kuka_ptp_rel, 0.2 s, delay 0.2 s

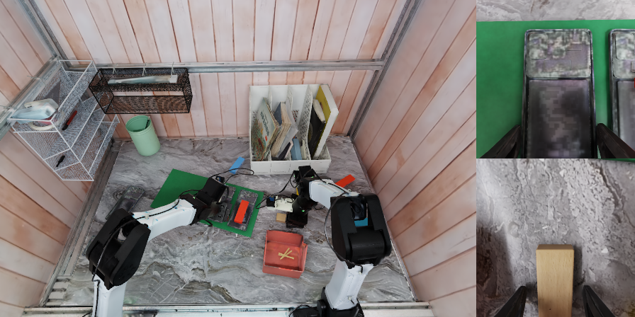R joints 1 105 62 -42 -14 -71, 324 -262 16, 6 24 -97, 95 -31 -2, 54. L joints -41 121 80 -19 -9 -15, 393 2 22, 47 -20 -86, -40 -92 -1, 75. Camera -77 -55 889, 63 -4 -78, -9 -100 -2

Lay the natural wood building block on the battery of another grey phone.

R: GRIP(15.0)
L: PTP_REL {A1 0.00, A2 0.00, A3 0.00, A4 -0.08, A5 0.03, A6 0.00}
L: GRIP(88.5)
